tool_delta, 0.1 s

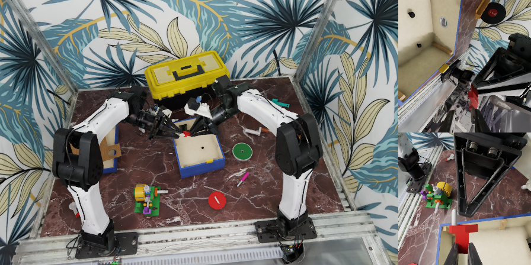R -31 689 452, -81 52 -29, -19 23 95, 13. L -88 686 448, 91 37 -20, 42 -85 32, 24. Camera 882, -1 84 55, 100 1 0

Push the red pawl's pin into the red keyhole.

R500500500500500500487 L499510507500502505500
